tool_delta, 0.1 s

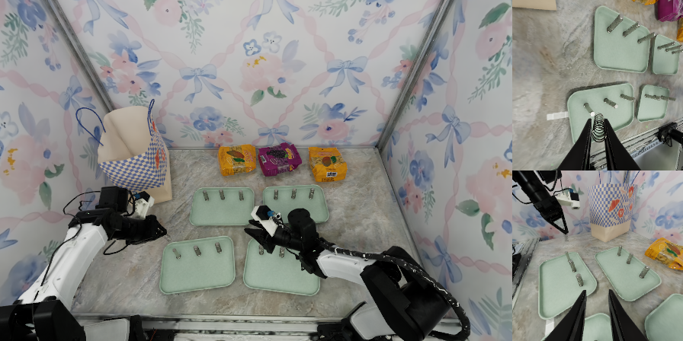R -41 727 384, -87 26 41, 43 2 90, 30. L -322 736 375, 38 86 34, 91 -41 3, 16. Camera 878, -3 76 64, 100 3 0

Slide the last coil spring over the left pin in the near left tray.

R500500500500500500501 L486477503501501492484
